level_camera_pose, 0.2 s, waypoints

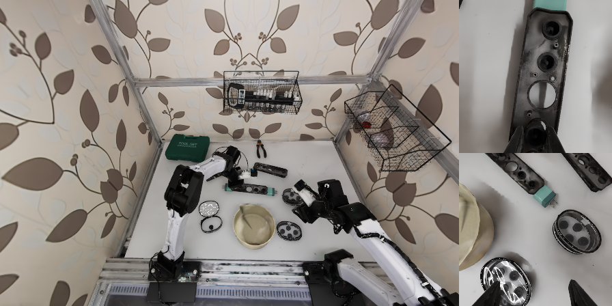R 258 738 353, -36 80 48, 81 1 59, 60. L 30 834 520, 45 89 0, -1 1 -100, 20. Camera 887, -3 75 66, 100 4 0
R565684338464580548581501559060 L507708380545589500499501400020

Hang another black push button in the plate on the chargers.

R565685338464580548581501559060 L507710380543590500500500400017
